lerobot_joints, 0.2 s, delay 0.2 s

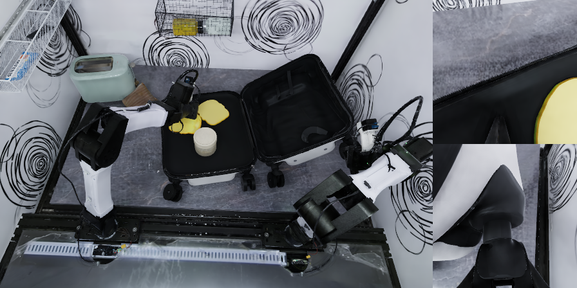R joints -57 72 55 -50 -42 -57, 239 -471 187, 72 11 -69, 16 -99 0, 43. L joints -31 115 74 -2 -14 -13, 473 72 94, 72 -16 -67, -21 -98 0, 0. Camera -176 -43 894, 51 0 -86, 3 -100 2
{"right_j1.pos": -57.0, "right_j2.pos": 72.3, "right_j3.pos": 55.0, "right_j4.pos": -49.6, "right_j5.pos": -41.9, "right_j6.pos": -57.4, "right_grip.pos": 47, "left_j1.pos": -30.8, "left_j2.pos": 114.9, "left_j3.pos": 73.6, "left_j4.pos": -2.3, "left_j5.pos": -13.9, "left_j6.pos": -12.6, "left_grip.pos": 0}

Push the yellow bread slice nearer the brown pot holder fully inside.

{"right_j1.pos": -57.2, "right_j2.pos": 72.7, "right_j3.pos": 55.2, "right_j4.pos": -50.6, "right_j5.pos": -42.9, "right_j6.pos": -58.5, "right_grip.pos": 39, "left_j1.pos": -31.0, "left_j2.pos": 103.3, "left_j3.pos": 73.6, "left_j4.pos": -14.9, "left_j5.pos": -13.5, "left_j6.pos": -11.7, "left_grip.pos": 0}
